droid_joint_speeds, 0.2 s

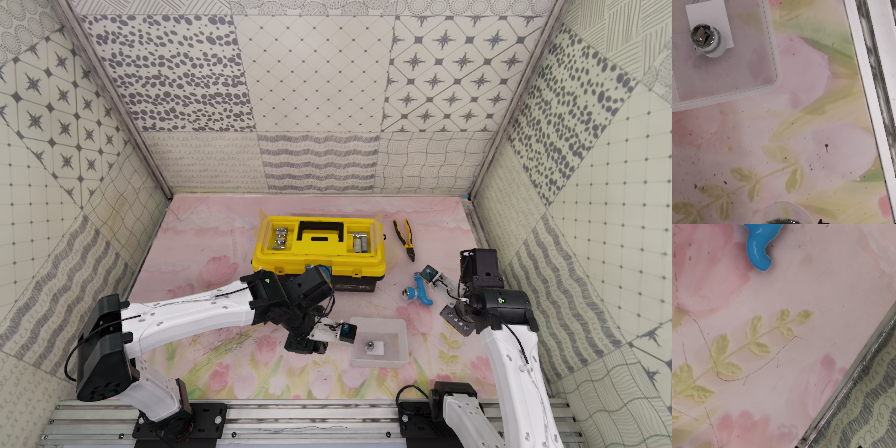R joints -2 50 58 -72 11 -50, 186 -344 196, 42 -20 -89, 60 -68 44, 54. L joints -63 90 72 -53 13 40, 128 -22 137, -7 -39 -92, -97 25 -3, 31. Camera -140 -52 873, 65 -1 -76, 0 -100 0

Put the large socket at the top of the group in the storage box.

[0.00, 0.00, 0.00, 0.00, 0.00, 0.00, 0.42, -0.05, 0.42, 0.42, 0.06, 0.03, -0.13, 1.00]
